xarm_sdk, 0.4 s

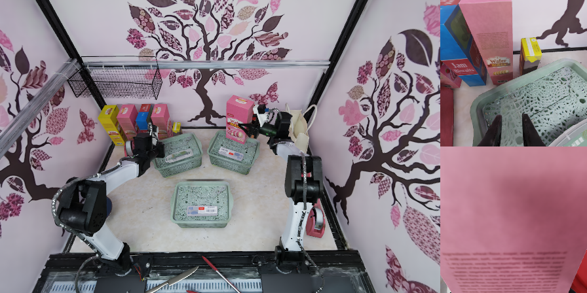R 542 -180 260, 51 86 -3, 86 -51 -4, 60. L 488 229 164, 86 -5 -51, -8 -100 -3, 22. Camera -128 -59 891, 64 -1 -77, -1 -100 0
right.set_servo_cartesian([541.8, -179.6, 259.7, -126.8, -87.4, 6.3])
right.set_gripper_position(560)
left.set_servo_cartesian([488.0, 228.6, 163.5, -176.6, -59.4, -7.7])
left.set_gripper_position(207)

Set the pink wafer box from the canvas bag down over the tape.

right.set_servo_cartesian([521.9, -204.8, 297.4, -137.9, -89.5, 11.5])
right.set_gripper_position(190)
left.set_servo_cartesian([499.4, 171.4, 172.4, -177.2, -58.2, -12.6])
left.set_gripper_position(0)
